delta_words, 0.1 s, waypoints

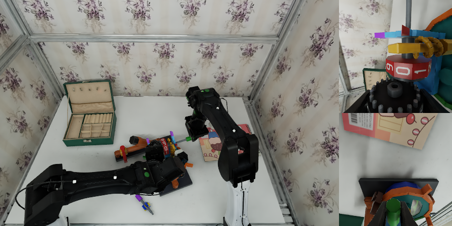R 112 728 482, -9 100 -4, 35 0 -94, 18. L -41 700 401, -6 42 90, 17 90 -41, 69. Camera 867, 1 76 65, 100 -2 0

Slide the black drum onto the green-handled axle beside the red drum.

R right 0 tipaway 0 close 18 L left 2 down 13 away 5 tipnear 1 cw 1 tipleft 1 close 40
